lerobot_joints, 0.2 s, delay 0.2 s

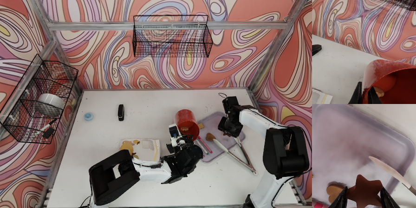R joints 5 106 72 -45 9 37, 378 -300 63, 21 -14 -97, -55 -83 0, 50. L joints -66 108 57 33 -73 -33, 317 -17 193, 99 13 -9, 15 -95 28, 11. Camera -109 71 890, 64 0 -77, -1 -100 -1
{"right_j1.pos": 4.7, "right_j2.pos": 105.6, "right_j3.pos": 72.3, "right_j4.pos": -45.0, "right_j5.pos": 9.3, "right_j6.pos": 37.1, "right_grip.pos": 54, "left_j1.pos": -66.0, "left_j2.pos": 107.5, "left_j3.pos": 57.3, "left_j4.pos": 33.4, "left_j5.pos": -72.8, "left_j6.pos": -32.8, "left_grip.pos": 12}

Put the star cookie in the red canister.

{"right_j1.pos": 9.6, "right_j2.pos": 90.6, "right_j3.pos": 76.2, "right_j4.pos": -61.6, "right_j5.pos": 3.5, "right_j6.pos": 45.2, "right_grip.pos": 43, "left_j1.pos": -66.0, "left_j2.pos": 107.5, "left_j3.pos": 57.3, "left_j4.pos": 33.4, "left_j5.pos": -72.8, "left_j6.pos": -32.8, "left_grip.pos": 0}
